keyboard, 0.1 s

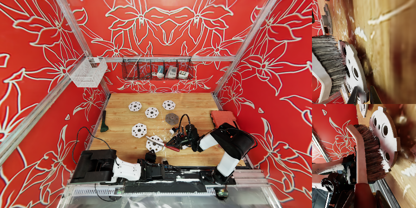R 77 712 232, -96 19 -21, 21 97 -10, 30. L -30 763 202, 17 57 80, -13 82 -56, 14. Camera 791, -1 76 64, 100 1 0

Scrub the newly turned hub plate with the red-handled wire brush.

R> a8 w3 x30 L> x3
